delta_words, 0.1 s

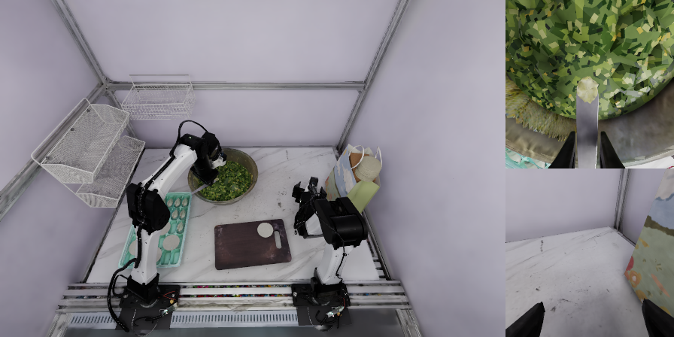R 263 793 546, 32 19 93, 95 -2 -32, 93. L -187 732 528, 3 100 8, 77 3 -64, 19. Camera 876, 0 77 64, 100 0 0

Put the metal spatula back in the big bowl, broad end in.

R tipaway 0 L left 6 down 18 near 9 tipnear 6 cw 1 tipleft 2 close 4
